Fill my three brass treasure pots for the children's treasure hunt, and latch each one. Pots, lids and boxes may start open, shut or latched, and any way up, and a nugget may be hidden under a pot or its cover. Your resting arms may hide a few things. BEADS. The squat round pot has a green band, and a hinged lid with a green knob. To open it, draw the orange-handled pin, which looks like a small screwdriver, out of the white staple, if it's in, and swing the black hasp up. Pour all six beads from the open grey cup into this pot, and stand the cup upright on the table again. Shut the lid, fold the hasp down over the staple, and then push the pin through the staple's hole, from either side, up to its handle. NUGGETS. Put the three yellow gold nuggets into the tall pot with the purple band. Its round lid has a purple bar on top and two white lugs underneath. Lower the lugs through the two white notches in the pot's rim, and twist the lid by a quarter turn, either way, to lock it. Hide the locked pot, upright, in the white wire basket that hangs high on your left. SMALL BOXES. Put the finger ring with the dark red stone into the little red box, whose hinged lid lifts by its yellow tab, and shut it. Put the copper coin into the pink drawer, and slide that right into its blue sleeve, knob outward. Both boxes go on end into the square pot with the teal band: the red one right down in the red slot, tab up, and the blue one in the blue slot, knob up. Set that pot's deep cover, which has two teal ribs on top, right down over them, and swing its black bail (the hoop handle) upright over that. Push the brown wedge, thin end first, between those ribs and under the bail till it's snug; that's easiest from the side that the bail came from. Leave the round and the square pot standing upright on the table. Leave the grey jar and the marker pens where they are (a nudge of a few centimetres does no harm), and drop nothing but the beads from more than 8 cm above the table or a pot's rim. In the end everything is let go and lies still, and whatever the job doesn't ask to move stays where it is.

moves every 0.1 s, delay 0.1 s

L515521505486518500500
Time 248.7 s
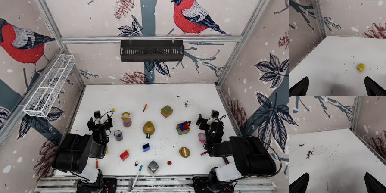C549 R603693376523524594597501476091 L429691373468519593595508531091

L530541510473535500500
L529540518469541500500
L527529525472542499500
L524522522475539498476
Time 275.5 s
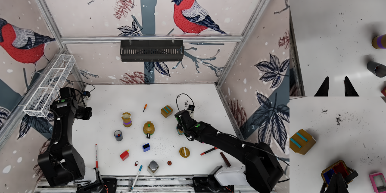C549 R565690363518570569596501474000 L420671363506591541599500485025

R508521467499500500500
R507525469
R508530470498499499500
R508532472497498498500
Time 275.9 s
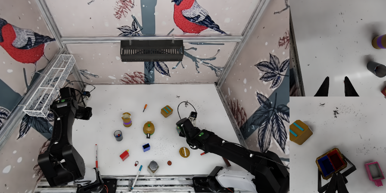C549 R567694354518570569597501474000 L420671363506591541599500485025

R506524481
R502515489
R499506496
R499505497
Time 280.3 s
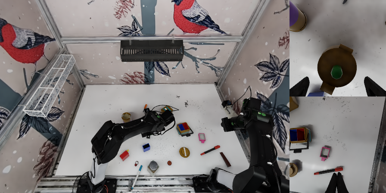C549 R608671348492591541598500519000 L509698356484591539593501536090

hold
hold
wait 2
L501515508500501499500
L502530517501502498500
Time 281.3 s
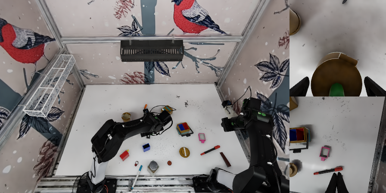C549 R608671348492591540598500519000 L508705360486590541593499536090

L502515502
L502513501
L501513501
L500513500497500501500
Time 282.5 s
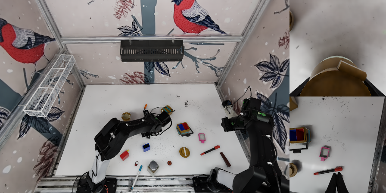C549 R608671349493591541598500519000 L507710360485591539594501535078

L501499500500500499504
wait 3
L508496506500518499500
L516492511501537499500
L517493512501546498500
L516493511501549498500
L516493510502549498500
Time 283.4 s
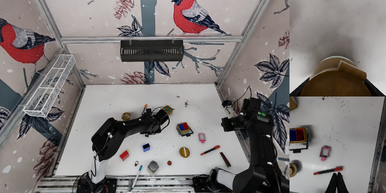C549 R608671349493591541598500519000 L508710363495592540600503508078

L516494509502549497500
L514494507502549497500
L513495506502549497500
L513495505502549497500
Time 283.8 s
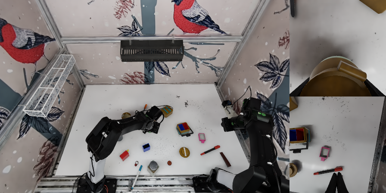C549 R608671349493591541598500519000 L509710366512593536594502465078

L512496503502549497500
L512496503502549497500
L513496504502549496500
L515497511502542496500
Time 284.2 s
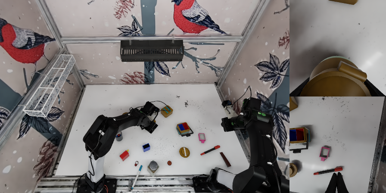C549 R608671349493591541598500519000 L509710368526593527571501429078

L515499516503535496500
L512499512503524496500
L508499505502515497500
L506499499501508498500
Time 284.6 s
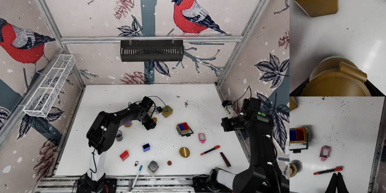C549 R608671349493591541598500519000 L511710373535592519546500411078

L506499499500505498500
L506499499500503498514
L506499499500503498514
L506498499500502498510
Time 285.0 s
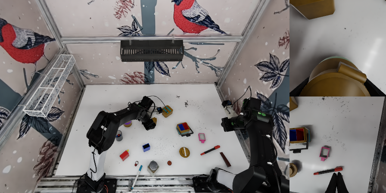C549 R608671349493591541598500519000 L511711373536592517542500409085

L504497500
L503496502
L502497502
L501497502
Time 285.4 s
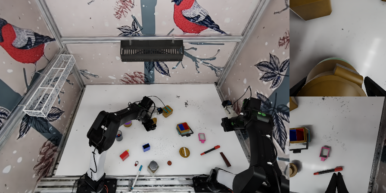C549 R608671349493591541598500519000 L512711372538591516541499409090

L501498502
L500498502
L500498501
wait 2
L492485494498500502500
L483472487496500503500
L477458482495499504500
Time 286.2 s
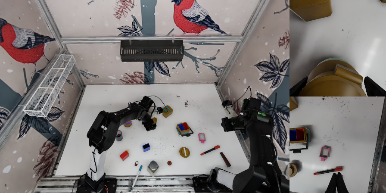C549 R608671349493591541598500519000 L511710372537592515541499409090

L473447479495498504500
L474437482494492503500
L475435484492486503500
L480448479486476505500
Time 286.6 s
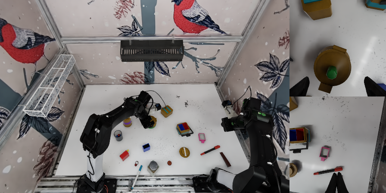C549 R608671349493591541598500519000 L507694369536592514544497410090

L483463472480469508500
L484482463475464511500
L485494459473462512500
L487503457471461513500
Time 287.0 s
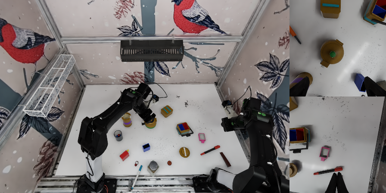C549 R608671349493591541598500519000 L505680365531594511566487426090

L488507459470460513500
L489508462470460512496
L490507462470459510500
L492505461470459508492
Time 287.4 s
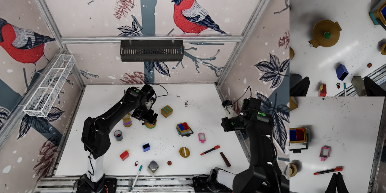C549 R608671349493591541598500519000 L504680356523597497588478458088

L495504461470459507494
L496504461471460506489
L496506461470460506492
L493515461471463507489
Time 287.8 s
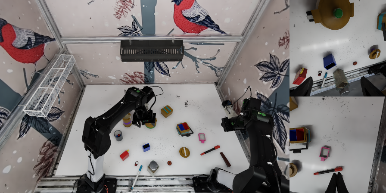C549 R608671349493591541598500519000 L505680349525596484597475500077

L490520462473466508493
L488536465474474513495
L488550469475481516500
L490540477481488513500
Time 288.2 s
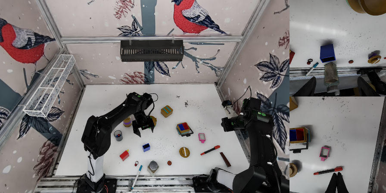C549 R608671349493591541598500519000 L504688341525592469593485533067

L491529482485492510500
L493513486491496506500
L493503487493497504500
L492503486493498505500
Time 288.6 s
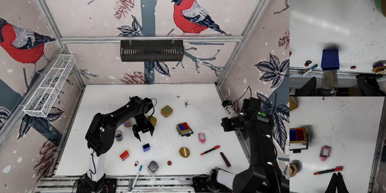C549 R608671349493591541598500519000 L503696340522590463591494540067

L491503486493498505500
L491502486493499505500
L493501488494499504500
L495500492496500502500
